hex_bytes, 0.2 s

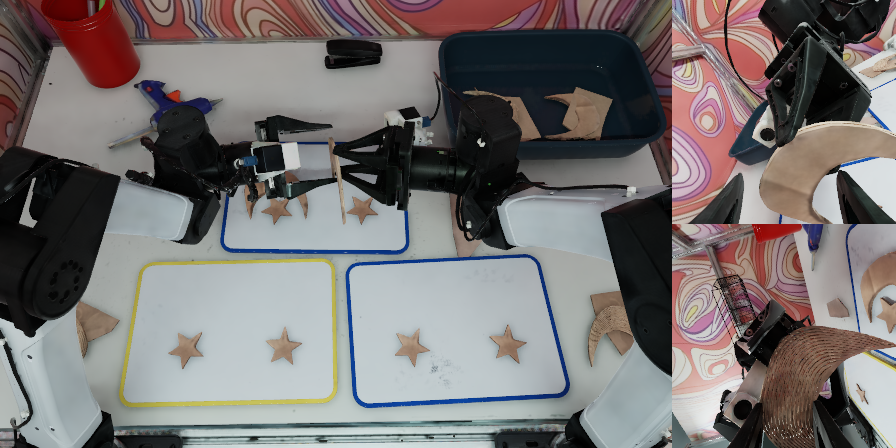R 6 552 368, -98 11 18, 6 96 -28, 36. L -19 568 391, 99 0 17, 14 55 -82, 67. Camera 718, -1 89 45, 100 1 0

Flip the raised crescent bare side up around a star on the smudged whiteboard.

8018058007F7802805BC77FB7FE7FE8008008004FA
